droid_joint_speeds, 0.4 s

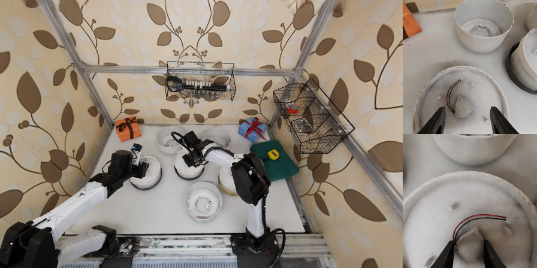R joints 37 114 85 -35 1 0, 381 -21 90, 36 26 -90, 60 -80 0, 35. L joints -17 65 37 -13 -1 -1, 323 212 146, 72 -19 -67, -26 -96 0, 54. Camera -117 -52 863, 66 -3 -75, -3 -100 2

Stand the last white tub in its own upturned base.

[0.00, 0.00, 0.00, 0.00, 0.00, 0.00, 0.78, 0.00, 0.00, 0.00, 0.00, 0.00, 0.00, 0.43]
